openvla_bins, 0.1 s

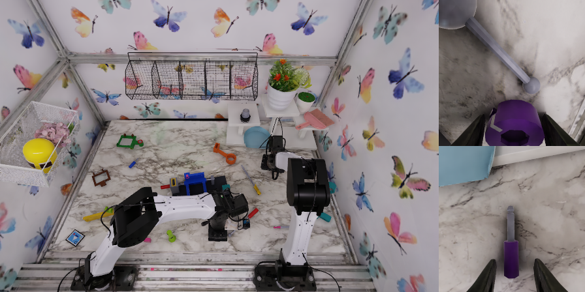R 248 92 1038, 12 19 97, 97 20 -16, 41. L -7 329 846, -1 63 78, 0 78 -63, 65. Camera 881, 1 -63 -77

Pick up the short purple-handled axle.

128 130 130 127 128 128 111 128 128 128 128 128 128 172
